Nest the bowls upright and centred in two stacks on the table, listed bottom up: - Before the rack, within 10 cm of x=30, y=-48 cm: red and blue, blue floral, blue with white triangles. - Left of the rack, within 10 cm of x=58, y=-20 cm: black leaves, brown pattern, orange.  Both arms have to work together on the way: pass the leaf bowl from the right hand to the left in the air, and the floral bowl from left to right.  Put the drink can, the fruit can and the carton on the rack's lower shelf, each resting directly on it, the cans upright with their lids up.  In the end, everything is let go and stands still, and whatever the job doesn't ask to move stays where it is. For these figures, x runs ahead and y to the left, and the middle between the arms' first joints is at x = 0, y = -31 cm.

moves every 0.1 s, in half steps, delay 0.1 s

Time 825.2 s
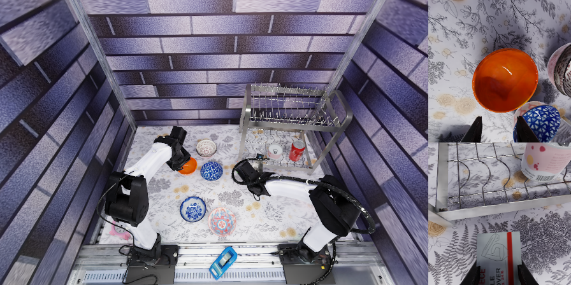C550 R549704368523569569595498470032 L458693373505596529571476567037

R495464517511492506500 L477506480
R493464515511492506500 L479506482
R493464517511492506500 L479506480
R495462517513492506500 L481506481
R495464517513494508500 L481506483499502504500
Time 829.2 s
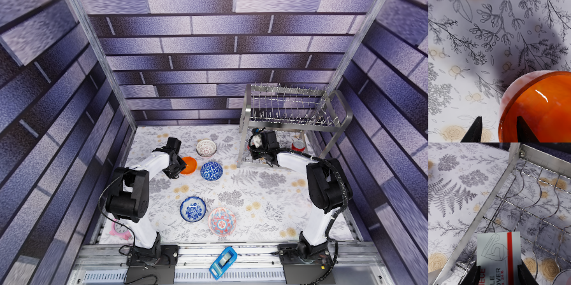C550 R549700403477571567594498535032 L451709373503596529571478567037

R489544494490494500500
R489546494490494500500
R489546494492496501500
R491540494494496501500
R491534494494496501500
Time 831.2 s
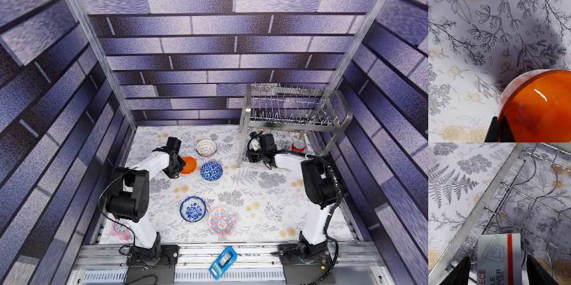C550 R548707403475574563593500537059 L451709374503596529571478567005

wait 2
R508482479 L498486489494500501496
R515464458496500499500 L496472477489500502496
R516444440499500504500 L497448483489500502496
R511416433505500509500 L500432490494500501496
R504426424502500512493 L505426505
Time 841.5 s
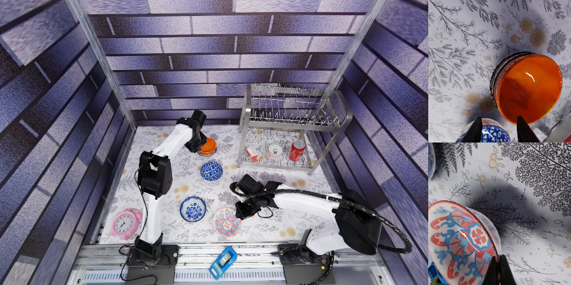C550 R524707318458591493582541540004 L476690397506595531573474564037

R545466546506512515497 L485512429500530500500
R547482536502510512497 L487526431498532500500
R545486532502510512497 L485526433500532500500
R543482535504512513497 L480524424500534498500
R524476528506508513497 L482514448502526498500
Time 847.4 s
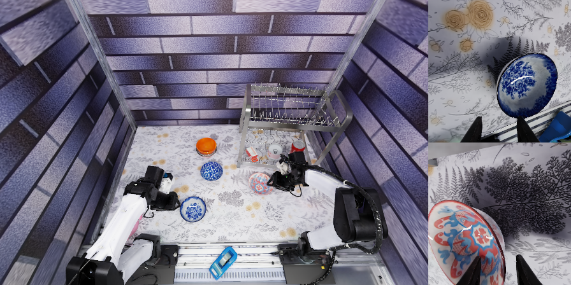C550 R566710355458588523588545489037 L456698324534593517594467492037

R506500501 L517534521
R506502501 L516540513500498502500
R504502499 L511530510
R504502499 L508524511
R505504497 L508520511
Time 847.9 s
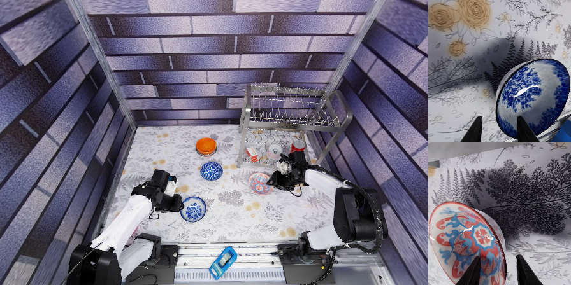C550 R566710355458588523588546489037 L459705326534592517594467491037

R505504497 L509524508499498504500
R503504496 L507522505
R503504496 L505520507
R503502496 L505520505
R500502498 L505520505497498504500
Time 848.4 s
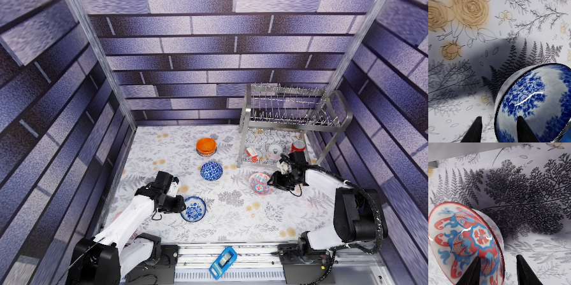C550 R567710355459588523589545489037 L461709326534593517594467492037

L503516505
L501508504
L501504504
L500504502
L500504502
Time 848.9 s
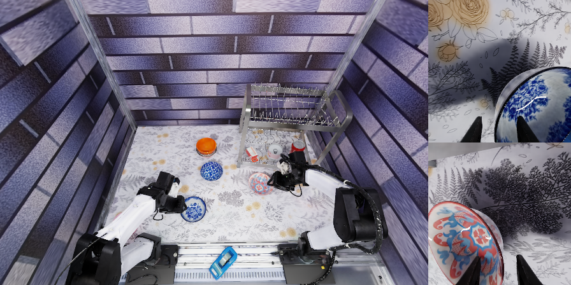C550 R567710355459588523589544488037 L461711326534593516594467492037

L500504502
hold
hold
hold
hold
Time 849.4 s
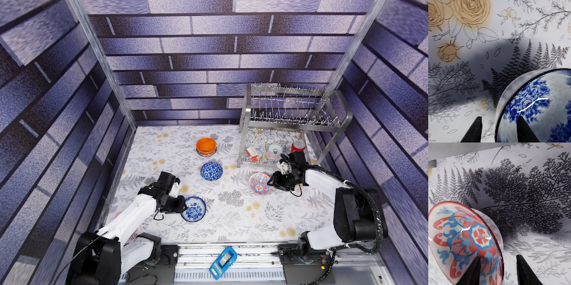C550 R567710355459588523589544488037 L461711326532593516595468493037

hold
L500498500500500500462
L500498500500500500462
L500498500500500500484
hold
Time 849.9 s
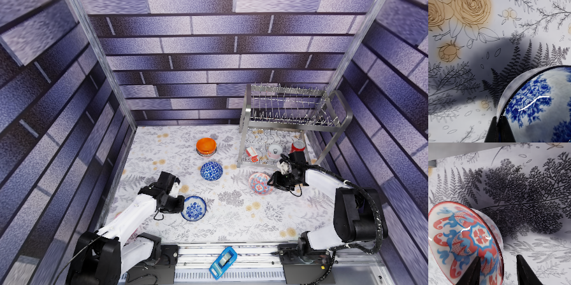C550 R567710355459588523589544489037 L461711326532593516595468493004

hold
hold
R513484480494502497500 L497488491496500501496
R529466460487502496500 L495476481491500503496
R525438461490504488500 L496454487494498501496
R510414473499504484500 L500436498500498500496
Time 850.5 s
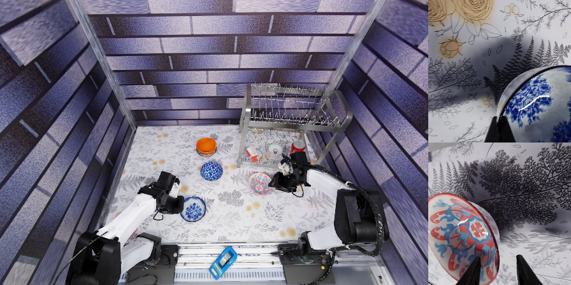C550 R569708352460589520589543486037 L460711325531594513595470494004

R476420474501502482500 L516428515507498497496
R451436466497502483500 L527430523509500495496
R440454460492504487500 L531440521507500495496
R441460462492508489500 L535448522503498494496
R443456466495512491500 L541454523
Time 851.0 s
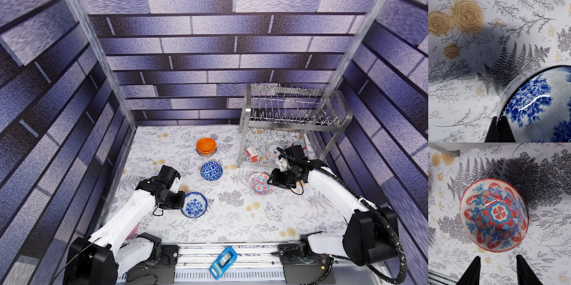C550 R561694348467592521593535491038 L463700327530594515595471493004

R442454470497512491500 L543458523
R442452472499514494500 L545458524503496494496
R442452472499514494500 L544456526503496494496
R444454471499514494500 L546456528503496494496
R442454472499512496500 L546456528503496494496
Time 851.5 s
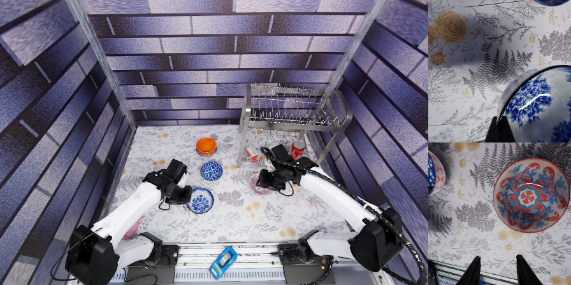C550 R545684342471593520595531493038 L471694330529595514596472492004

R441458474499512496500 L546456528505496495496
R439462474499512496500 L546456526505496495496
R437464475499512496500 L546456526505498493496
R439464478499510496500 L542458525503498492496
R446466483499510496500 L539462525503498492496
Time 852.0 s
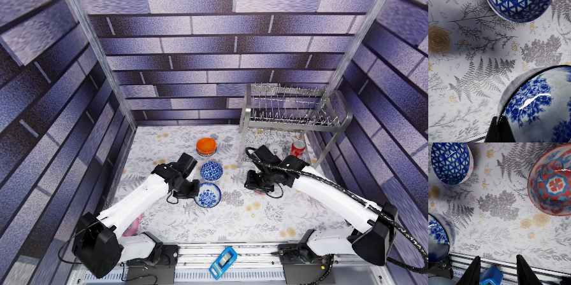C550 R532676336470593521595531494038 L478690333529595514596472492004

R460472487499510496500 L533466522503498494496
R469480489499510496500 L530468517505498495496
R475484490501510496500 L526470516505498495496
R479486492501508496500 L524472514505498493496
R483488495501508496500 L522474516505498493496
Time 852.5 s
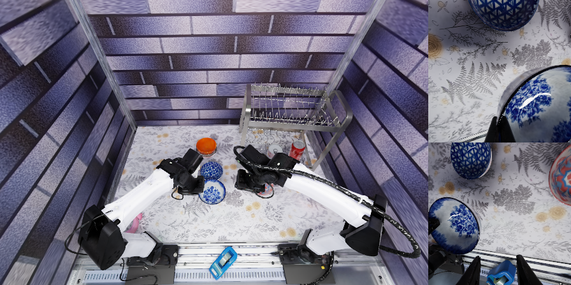C550 R522670333471593521595531494038 L483686336529595514596472492004

R486490498500508498500 L522476514503500492496
R488492498500506498500 L522474516505500493496
R488492498501506496500 L522474516505500493496
R486492498503506496500 L520474513505500493496
R484492497 L520474513505500493496
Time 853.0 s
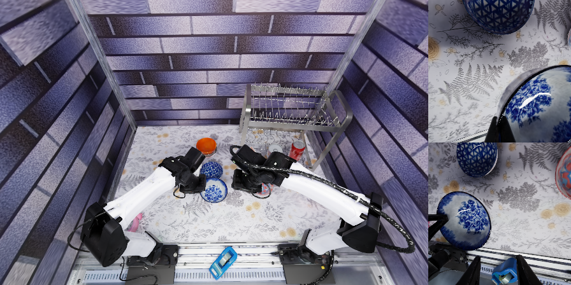C550 R519668332471593521595532493038 L484685336529595514596472493004

R492496499 L518476511505500493496
R497498504 L516478511505500493496
R501500504 L514480510505500493496
R501502504 L512480512505500493496
R499500504 L512480512505500493496
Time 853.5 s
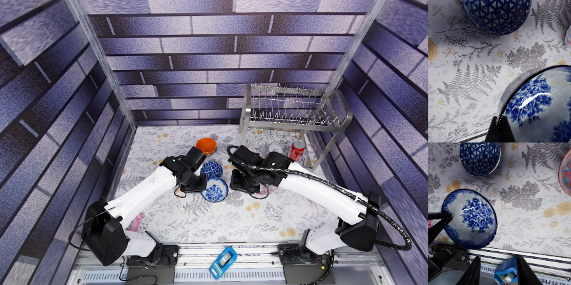C550 R518667331471593521595531492038 L485685337529594514596471493004

R499500504 L513482510503500494496
L509488508
L506496503
hold
hold
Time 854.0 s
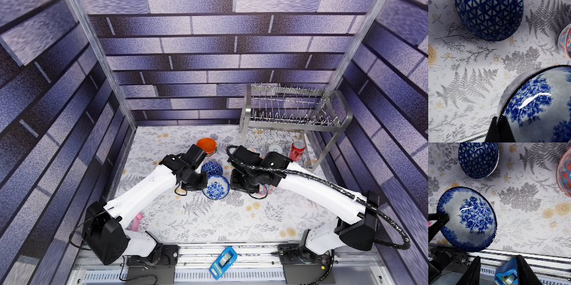C550 R518667332473593523595530490038 L486683338531594516595470492004

hold
hold
hold
hold
hold
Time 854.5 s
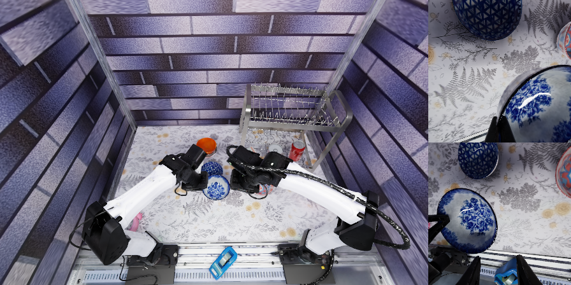C550 R518667332473593523595530490038 L487682338532593516595469492004

R486520512500498502500
R474536522501498504500
R465546527
R472554524
R479548517
R486542514
R490534511500498502500
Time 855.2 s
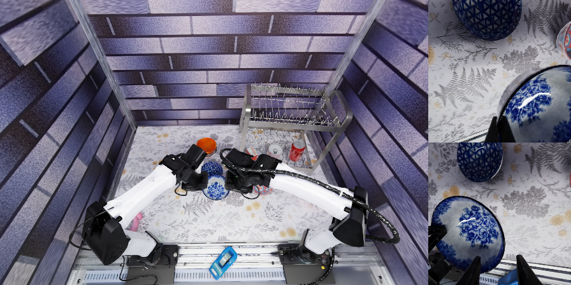C550 R513674335472593523595530490038 L487682338532593516595469492004

R490532509
R493532507
R495532505
R497532506
R497530504496496499500
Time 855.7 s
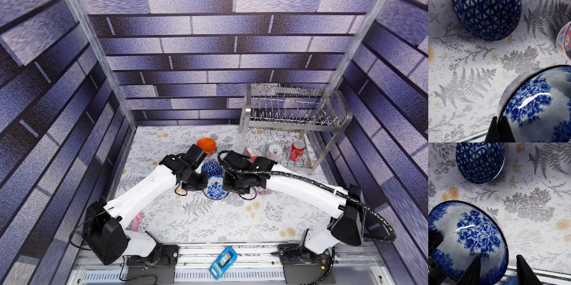C550 R512679336472593524595531490038 L487682338532593516595469492004

R499526504
R500520502
R502518500
R504516501
R504516501
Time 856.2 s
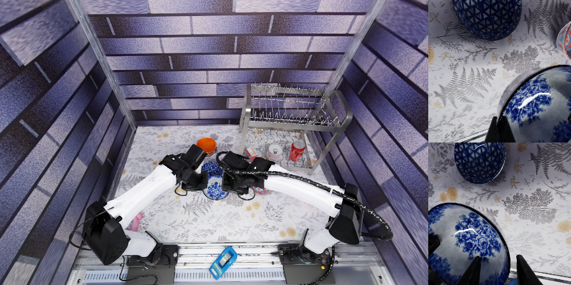C550 R511680337472593523595531491038 L487683338532593516595469492004

R504516499
R504512501
R502506500
hold
hold
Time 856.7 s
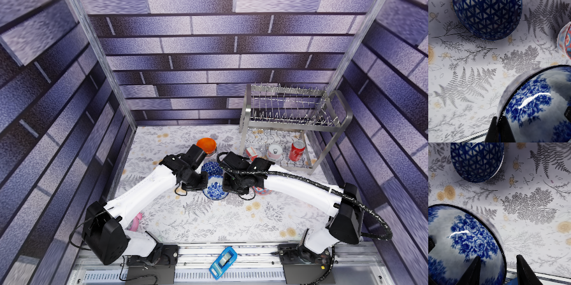C550 R511682337472594522595530491038 L487683338532593516595469492004

hold
hold
hold
R504502499500502498463
R510502500500502500463
R508502499500502500483 L500500500500500500532
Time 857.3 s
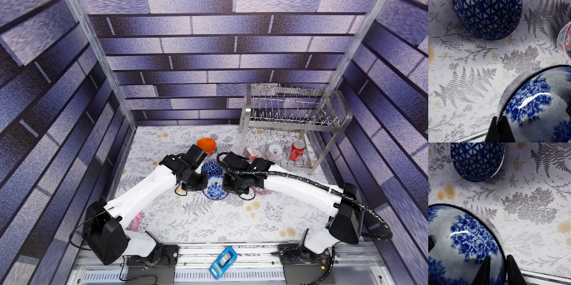C550 R512683337473594521595530491004 L486683338531594515595469493004

L502496500502500498532
R502494498 L502496500502500498523
R497484504506500503500 L496498497
R495482503505500505497 L495498495
R495482505505500505497 L495500495
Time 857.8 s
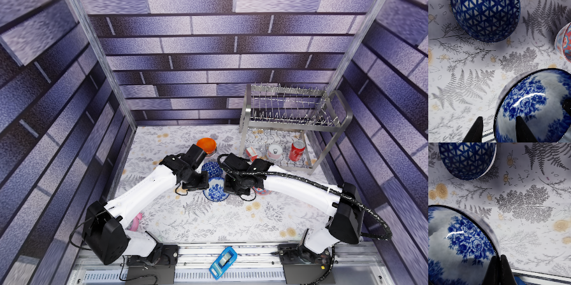C550 R513684336474595519596528491004 L487683339533593516594468492035

R495482505505500505497 L484488485495500505500
R495484503505500505497 L474476473490500509500
R495484505505500505497 L473452481495500505500
R495484505505500505497 L476430496504500499500
R518488513503498505497 L473436528511492496500
R541494523501494506497 L465454553511482496500
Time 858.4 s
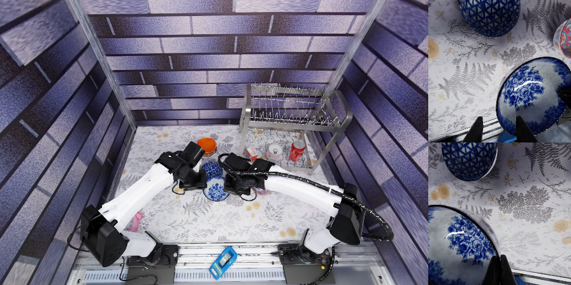C550 R513683336473594521595529491004 L484674338533593517594468494035

R566502531499494504497 L468488560506480499500
R582514530498494502497 L478514559502480502500
R576520521496492499497 L489528557500482502500
R573522514494490501497 L497536558500480502500
R571520514493488503497 L497538558500478502500
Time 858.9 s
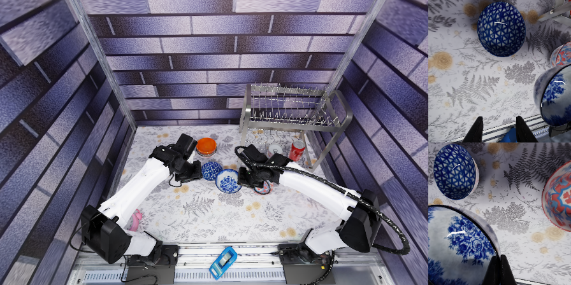C550 R529682345472593524595531490004 L480675347532592522594467504035

R571520514493488503497 L497544554500478502500
R573520512495490503497 L493550554497478506500
R572520508495490503497 L490554551497478506500
R574522506495490503497 L488554551497476506500
R573522510495490503497 L484552546497476506500
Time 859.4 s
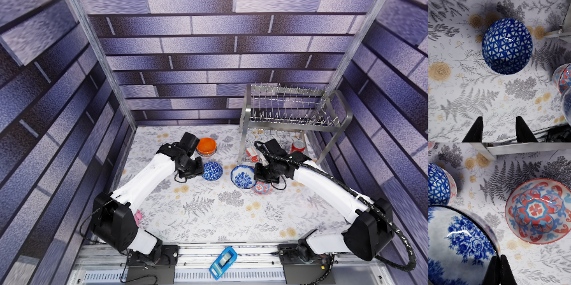C550 R547684351472593526595531490004 L481682355529593524593467515035

R569524509493490503497 L485550542499478508500
R560526506493490503497 L484546538499480508500
R545526499491490505497 L485542532499482508500
R532528493489490504497 L483538530497484506500
R522530491489490506497 L484536526497486506500
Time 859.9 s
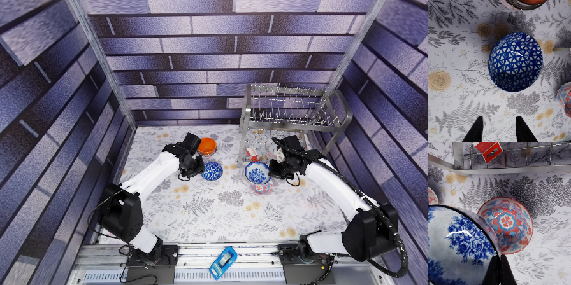C550 R562685356474592528595530490004 L481688360525593526592469524035

R516532490487492506497 L484534522497488506500
R512536490485492506497 L485530518497490508500
R506534491485494506497 L485530516497490508500
R502536490485494508497 L486528514497490508500
R502534490485496508497 L485526516499490506500
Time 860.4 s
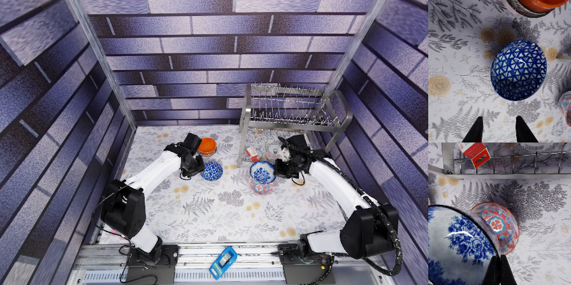C550 R566686357475593528596528491004 L480690362523594526591469527035

R502534490485496508497 L484526514497492506500
R502534490485496508497 L484526514497492506500
R496532489485496508497 L484526512497492508500
R492528489486496510497 L487524508497494508500
R488526486486496510497 L487522506497494506500
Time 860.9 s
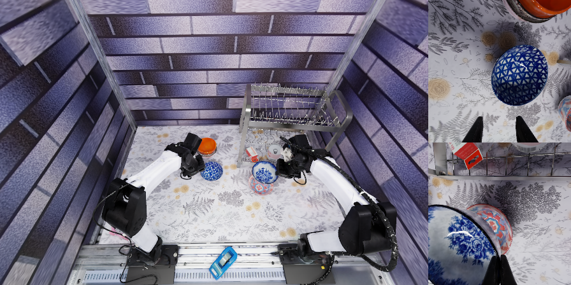C550 R569687358475593527596528492004 L480691364523593527591469529035

R488526486486498510497 L487522506497496506500
R488526486486498510497 L487522504497496506500
R486526486486498510497 L487518504497496506500
R488522488489498508497 L491512503
R491514490491498505497 L495504503
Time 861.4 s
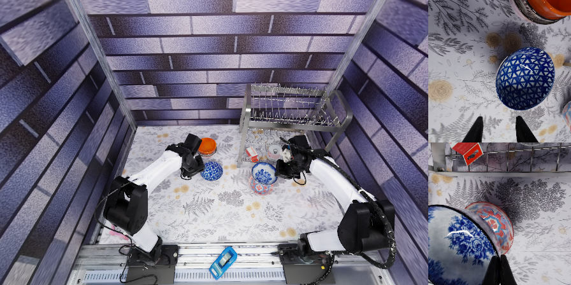C550 R568690357473593523595530491004 L478694364520594527591472531035

R495506495
hold
hold
hold
hold
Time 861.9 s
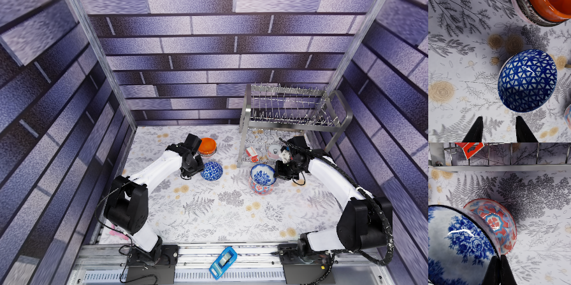C550 R567691356471593521595531491004 L478694364520594527591472531035

R500522502502500500497 L508524511
R499540506 L515542523502500498500
R499550508504500501497 L516552527
R498544512 L515550523
R498532514508500499497 L515536521
R498524514508500501497 L514526516
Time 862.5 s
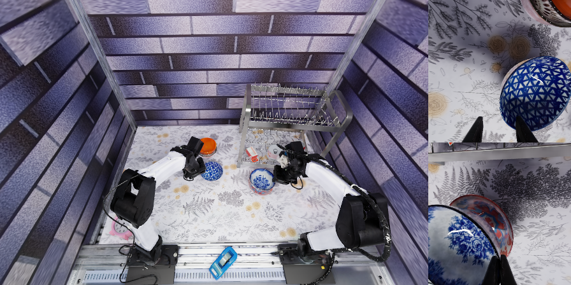C550 R567699355471594519595531490004 L479703367519595526591473532035

R498520512506500501497 L512522512
R498518510 L511518510
R499516508 L511518508500502500500
R499516508 L511518506
R499516506 L510518504
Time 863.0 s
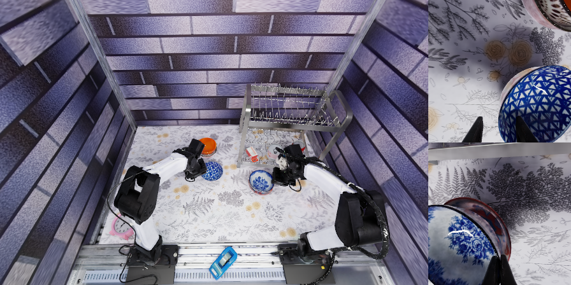C550 R567703355471594520595531491004 L480707369520594527591472532035

R499516506 L511514506
R499512506 L510508504
R499506508 L508506499
R499502508 L507502497
R499500508 L507502497
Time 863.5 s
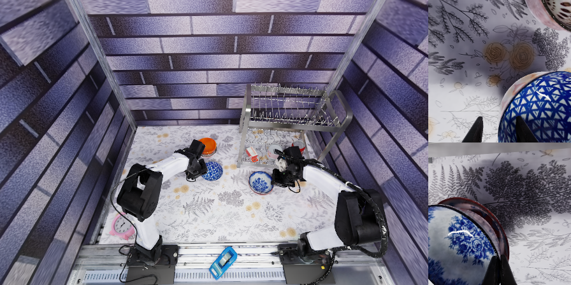C550 R567705355471594520595531491004 L481710370520594527591472532035

R499500506 L507502497
R499500504 L507502497
L505502497
L503502496
L503502496
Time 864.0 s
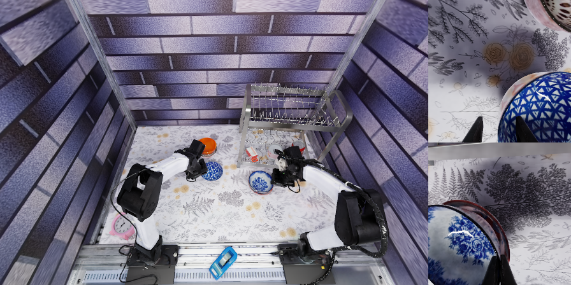C550 R567705356471593521595531491004 L481710370520594527591472532035

hold
hold
hold
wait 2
R500500500498500500535 L500498500500500500464
R500500500498500500535 L500498500500500500464
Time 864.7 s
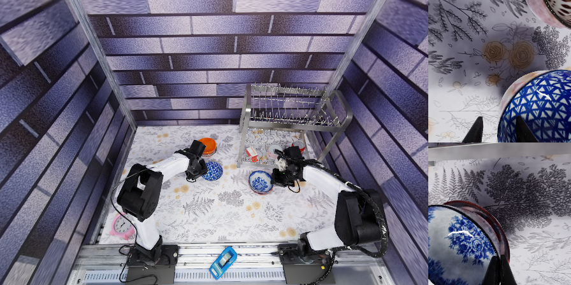C550 R567705356471593522594532491009 L481710370520594527591472532025

R502500500498500498525 L500498500500500500485
R504502501
R504502501
R504502501
R510486487494502497500 L491476490495498503497
R518470475490502496500 L486452484491496507497
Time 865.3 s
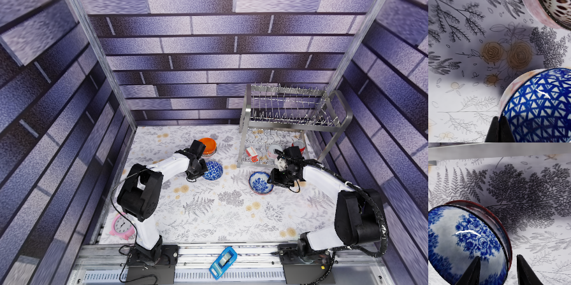C550 R567705356470593521594533491038 L482710370520594527591472531004

R521458473492502497500 L508432477495494505497
R525450474 L535420473
R522452477 L556414481509496495497
R530456477500502498500 L572412481511498492497
R539460474500506498500 L574416480514496490497
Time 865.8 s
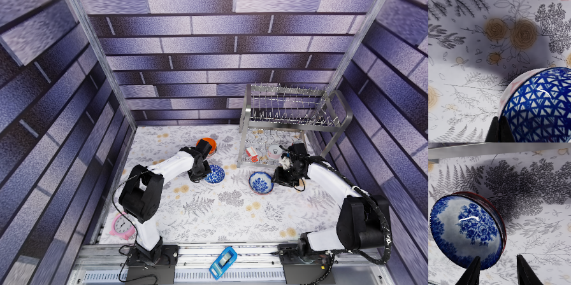C550 R570699353471594519594532489038 L485705363513597519592481534004

R541462472502508500500 L571426477512494490497
R546462469502508500500 L575426476510494491497
R550464468502510500500 L579420478510494491497
R548468467502508500500 L575418488511492492497
R548468467502508502500 L578424493510494491497
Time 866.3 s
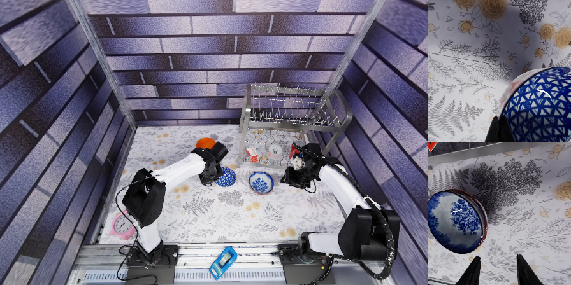C550 R580693349474594522593531480038 L499697356513597521593481532004

R548466467504504503500 L574436492505492495497
R546466469504504503500 L570444493503494496497
R544468469504502503500 L576446494505494495497
R543468471504500501500 L580446497505496493497
R545468471504500501500 L585446502508496491497
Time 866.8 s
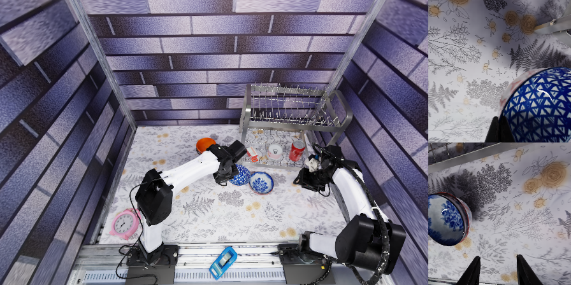C550 R591688345476594525591531473038 L514689353513597522593480532004

R528474478 L564456504508496491497
R530474481504498501500 L564468504508496491497
R531474485504500503500 L564476506505496493497
R537472486504502503500 L573476512508496491497
R532476489 L571478510508498489497
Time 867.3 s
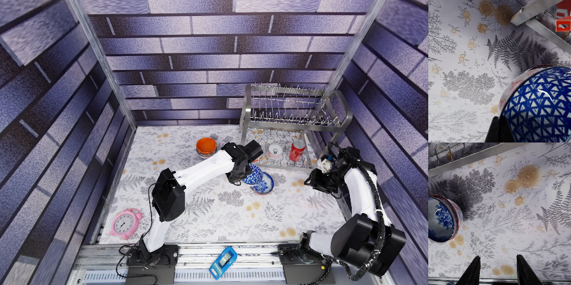C550 R601684342478593528590530469038 L527686352514596524592479532004

R519484493501498504500 L558480507508498491497
R513490496 L545482509506498491497
R511490498499498504500 L539482512508498491497
R508490499 L535484512508498491497
R506490499499500504500 L533480511508498491497
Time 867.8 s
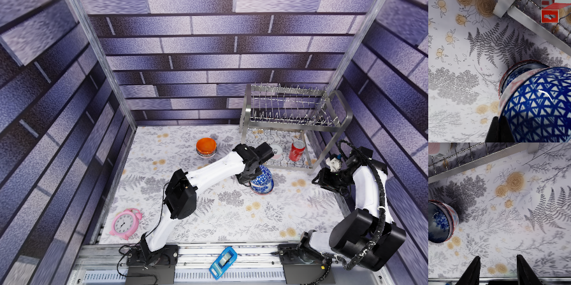C550 R607682343479593529590530468038 L536688352514596524592478532004

R507492497 L535478512508498491497
R507492497 L533478511506498491497
R506492499499500504500 L531478511506500491497
R502492498 L527480510506500491497
R498494498 L523478508506500491497
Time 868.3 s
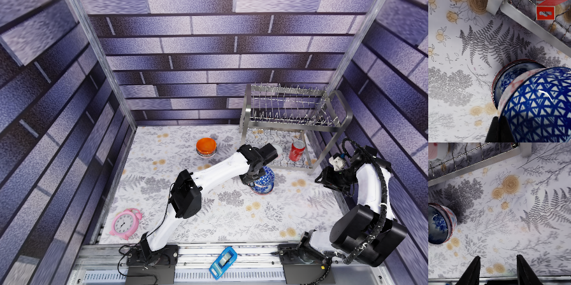C550 R610681343479593529589530467038 L539689353514596524592478532004

R495496495 L519476507508500491497
R495496495 L519472507508500489497
R494496497 L517472509508500489497
R494496497 L516472511508498489497
R494496497 L516472511508498489497
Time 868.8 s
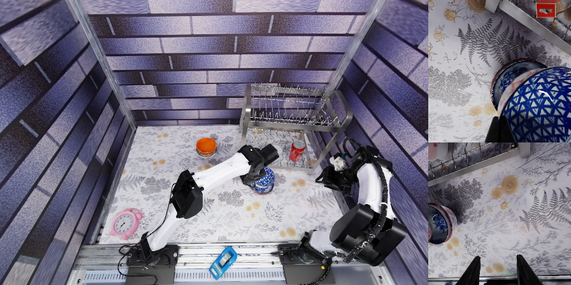C550 R610680343479593529589530467038 L540690352514596524592479532004

R494498497 L514472510506498491497
L515474509506500491497
L511478506505500493497
L504494503
hold
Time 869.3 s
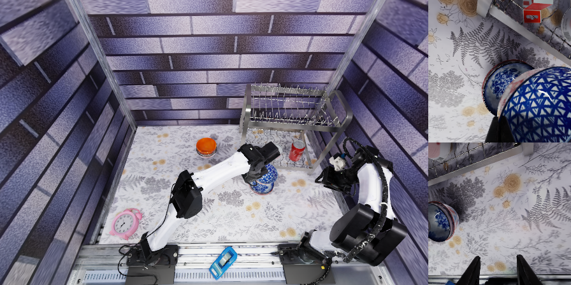C550 R609680342477593529589532467038 L542687354518595527591474532004

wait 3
L505522497500500498497
L509540497503500496497
L509544495
L509532497
L510512502503500492497
